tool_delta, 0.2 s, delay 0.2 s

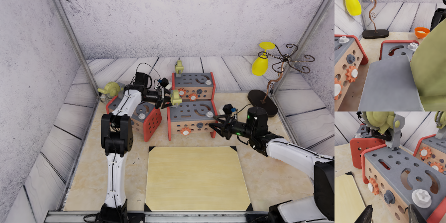R 196 655 489, -78 30 54, 57 0 82, 44. L 20 646 624, 96 27 5, 5 0 -100, 34. Camera 848, -2 76 65, 100 2 0

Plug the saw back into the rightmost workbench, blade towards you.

R500500500500500500501 L499498498502500503466
